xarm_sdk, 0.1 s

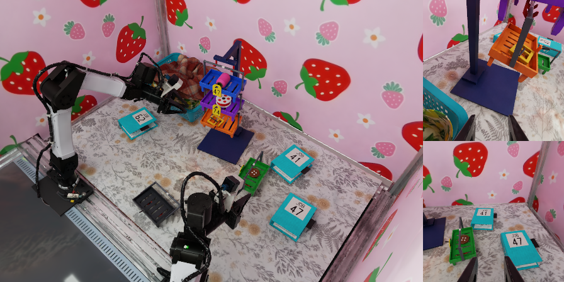R 252 -274 228, 98 -9 -17, -10 -100 0, 29. L 449 151 151, 45 -82 -35, -84 -52 14, 35. Camera -173 -534 1025, 49 43 -76, 65 -76 -1
right.set_servo_cartesian([252.1, -273.5, 227.7, 179.6, -80.2, -5.1])
right.set_gripper_position(260)
left.set_servo_cartesian([449.4, 150.7, 150.9, 158.5, -67.8, -38.4])
left.set_gripper_position(312)

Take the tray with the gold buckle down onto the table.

right.set_servo_cartesian([252.1, -273.4, 227.8, 179.6, -80.1, -5.0])
right.set_gripper_position(268)
left.set_servo_cartesian([456.3, 130.4, 189.0, 176.0, -76.6, -70.6])
left.set_gripper_position(314)
